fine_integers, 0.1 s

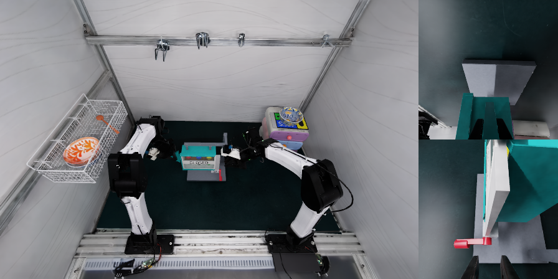R 327 -38 143, 3 74 -68, 100 -1 3, 23. L 362 227 144, -3 -42 -91, 100 -1 -3, 10. Camera -125 64 865, 64 -2 -76, -1 -100 1
32687,-3777,14322,-17373,-17468,-7963,2332,36152,22716,14387,19949,19961,-4639,1008

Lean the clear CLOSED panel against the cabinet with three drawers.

32580,-2133,14227,-17366,-17355,-7790,2389,36144,22719,14380,19946,19962,-4646,0
